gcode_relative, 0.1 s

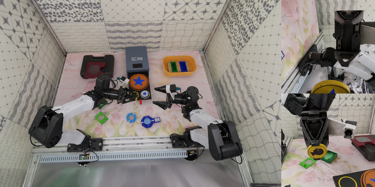R 204 -111 216, 19 98 1, 98 -19 2, 76. L 203 8 208, -8 -97 -22, -8 -22 97, 40. Camera -187 -10 941, 49 -2 -87, -4 -100 0

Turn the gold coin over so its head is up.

T1 G91 G1 X-0.6 Y4.7 Z1.3 A0.2 B-0.4 C0.4 S76.3
T2 G91 G1 X0.7 Y0.5 Z0.4 A0.1 B-0.3 C0.1 S33.9
